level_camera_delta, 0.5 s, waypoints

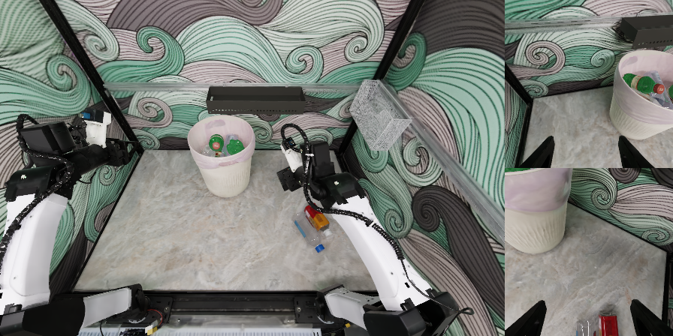R 130 503 418, -19 64 75, 89 -21 41, 80. L -385 406 442, 19 40 90, 98 -1 -20, 64. Camera 801, 0 76 65, 100 0 0

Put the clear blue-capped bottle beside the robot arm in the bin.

R597622374482500486499 L500500500500500500501
